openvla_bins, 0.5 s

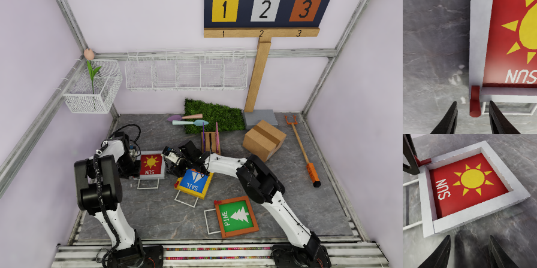R -148 164 974, -73 27 62, 32 -67 67, 49. L -314 197 922, 1 64 77, 100 -4 3, 41. Camera 877, 0 -63 -77

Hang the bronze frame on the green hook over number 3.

136 146 133 114 138 117 140 127 126 125 128 128 128 117
